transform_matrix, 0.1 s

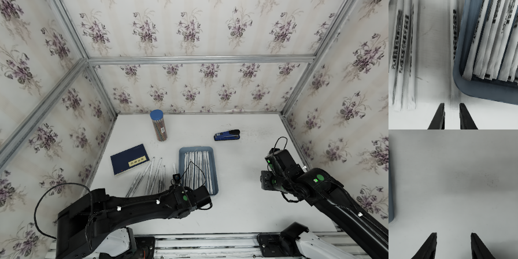R 203 -245 165, 46 -4 -89, -9 -100 0, 39. L 157 112 47, 36 11 -92, 20 -98 -4, 17. Camera -60 51 789, 65 -1 -76, -2 -100 0
right matrix: 0.884 -0.089 0.459 0.203 -0.078 -0.996 -0.042 -0.245 0.461 0.001 -0.887 0.165; gripper: 0.039
left matrix: 0.909 0.204 0.363 0.157 0.174 -0.978 0.115 0.112 0.379 -0.041 -0.925 0.047; gripper: 0.017

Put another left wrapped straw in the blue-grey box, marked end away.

right matrix: 0.884 -0.090 0.459 0.204 -0.080 -0.996 -0.043 -0.245 0.461 0.001 -0.888 0.165; gripper: 0.040
left matrix: 0.889 0.220 0.402 0.161 0.194 -0.975 0.106 0.106 0.415 -0.016 -0.909 0.035; gripper: 0.016
